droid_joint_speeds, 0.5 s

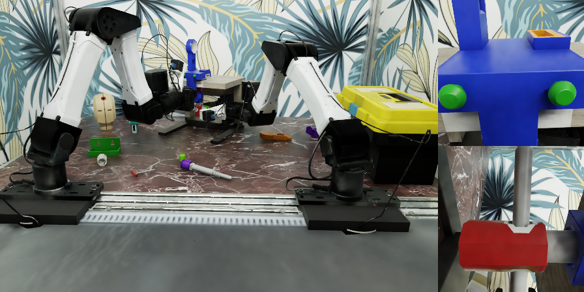R joints 21 144 83 59 -37 -93, 535 14 87, 53 85 -3, -1 4 100, 17. L joints -30 120 46 78 -6 2, 457 61 149, 91 -41 5, -41 -91 -1, 26. Camera -658 -73 354, 95 4 -32, 4 -100 0

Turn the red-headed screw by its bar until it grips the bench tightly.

[0.00, 0.00, 0.00, 0.00, 0.00, -0.01, 0.84, 0.00, 0.00, 0.00, 0.00, 0.00, 0.00, 1.00]
